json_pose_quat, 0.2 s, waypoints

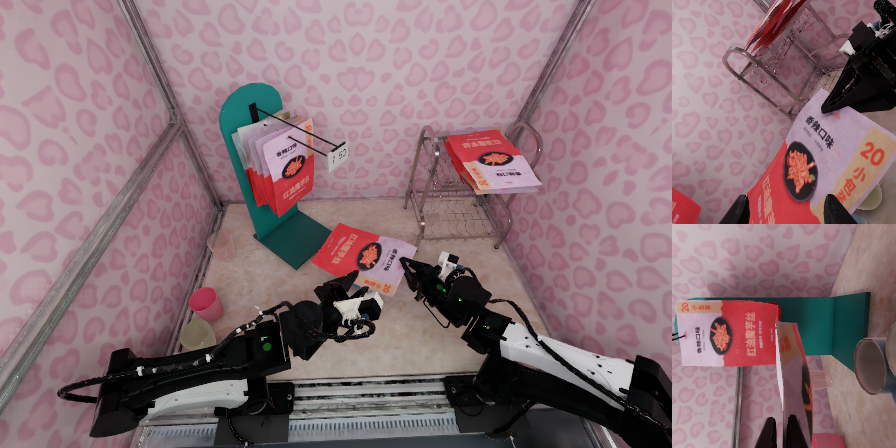R 262 -99 242, 85 53 -7, -4 -7 -100, 5. L 170 35 308, 75 -66 -8, -51 -48 -72, 43. Camera -145 95 870, 66 -2 -75, -3 -100 0
{"right": {"position": [0.262, -0.099, 0.242], "rotation": [0.589, -0.647, 0.343, -0.342], "gripper": 0.005}, "left": {"position": [0.170, 0.035, 0.308], "rotation": [0.026, -0.532, 0.508, -0.677], "gripper": 0.043}}

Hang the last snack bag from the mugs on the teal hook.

{"right": {"position": [0.262, -0.105, 0.283], "rotation": [0.607, -0.600, 0.358, -0.380], "gripper": 0.002}, "left": {"position": [0.167, 0.032, 0.316], "rotation": [0.057, -0.526, 0.485, -0.696], "gripper": 0.044}}
